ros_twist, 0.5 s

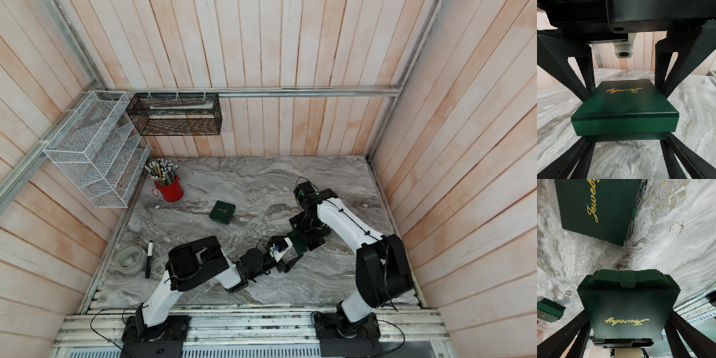R 259 -182 103, -1 14 -99, -87 -50 -6, 84. L 244 -152 67, 50 -86 -10, -87 -49 -9, 79. Camera -116 -65 913, 63 0 -78, -1 -100 -1

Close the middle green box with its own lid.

right_twist: {linear: {x: -0.002, y: 0.001, z: -0.001}, angular: {x: -0.02, y: 0.00, z: 0.00}}
right_gripper: {position: 0.081}
left_twist: {linear: {x: 0.000, y: -0.002, z: 0.003}, angular: {x: 0.00, y: -0.01, z: 0.00}}
left_gripper: {position: 0.093}
